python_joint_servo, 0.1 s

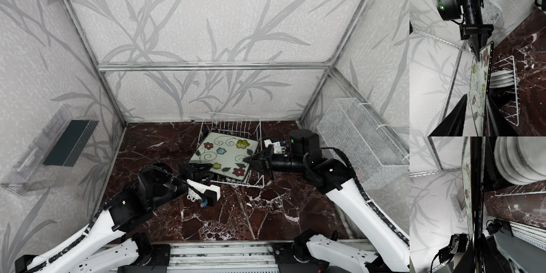R joints 26 60 66 -39 -36 79, 228 -83 334, 35 83 -44, -33 -33 -89, 8. L joints -54 47 55 -22 2 65, 175 50 362, 54 -81 -24, -47 -5 -88, 31. Camera -114 66 876, 64 -1 -77, -1 -100 0
right.servo_j([0.458, 1.054, 1.156, -0.680, -0.621, 1.374])
right.gripper.move(0.008)
left.servo_j([-0.944, 0.817, 0.954, -0.378, 0.039, 1.138])
left.gripper.move(0.031)

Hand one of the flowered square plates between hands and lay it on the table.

right.servo_j([0.427, 1.018, 1.159, -0.672, -0.739, 1.327])
right.gripper.move(0.000)
left.servo_j([-0.911, 0.722, 0.986, -0.598, 0.059, 1.119])
left.gripper.move(0.038)
